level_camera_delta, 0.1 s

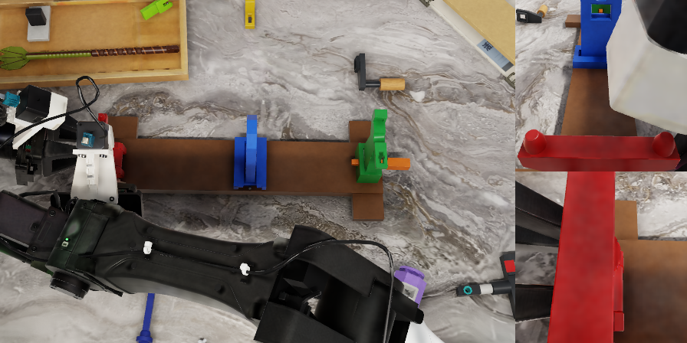R -165 797 286, 0 72 69, 100 0 0, 11. L -181 767 330, 97 26 -2, -1 -1 -100, 16. Camera 834, 2 93 36, 100 -3 0

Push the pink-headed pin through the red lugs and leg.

R501499510502502501495 L500500500500500500498
